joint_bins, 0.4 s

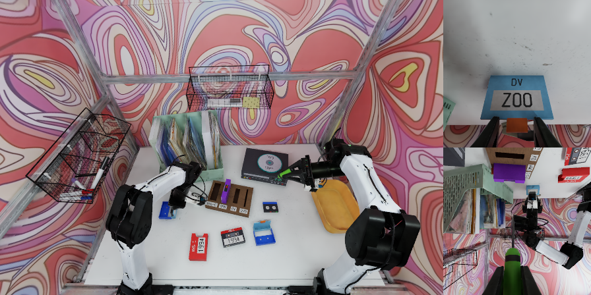R joints -10 98 91 -81 -63 92, 335 -211 268, 18 88 -43, -98 19 -2, 15. L joints -22 112 83 -71 -22 67, 322 242 70, -1 42 -91, -100 1 1, 36. Camera -89 3 843, 70 3 -71, 1 -100 -3

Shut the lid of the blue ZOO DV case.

128 128 128 128 128 128 0 128 128 128 128 127 128 89
